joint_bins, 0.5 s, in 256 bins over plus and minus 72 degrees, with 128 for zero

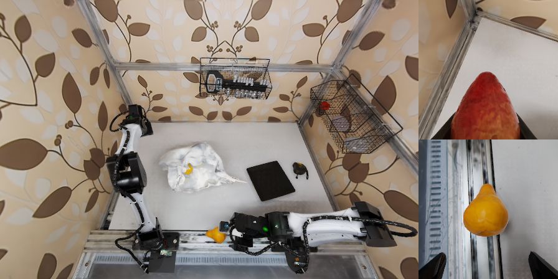R joints 86 65 34 -26 1 0, 23 -26 77, 6 54 -84, 100 -8 2, 88. L joints 13 115 103 -43 -5 -6, 505 434 166, 53 21 -82, 35 -94 -1, 51. Camera -122 69 890, 62 0 -78, 1 -100 0

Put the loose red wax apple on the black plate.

128 128 128 128 128 128 242 128 128 128 128 128 128 75
